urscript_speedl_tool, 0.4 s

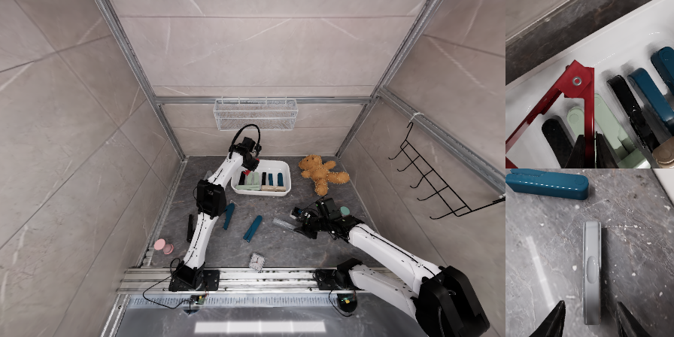R 216 723 254, -55 80 24, 41 1 91, 47. L 1 682 588, 27 88 39, 82 0 -57, 8. Camera 801, 0 76 64, 100 0 0

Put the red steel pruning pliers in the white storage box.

speedl(in_tool([0.001, 0.000, 0.000, 0.00, 0.00, -0.01]), a=5) # right
rq_move(121) # right
speedl(in_tool([-0.001, -0.001, 0.000, 0.00, 0.01, 0.00]), a=5) # left
rq_move(255) # left
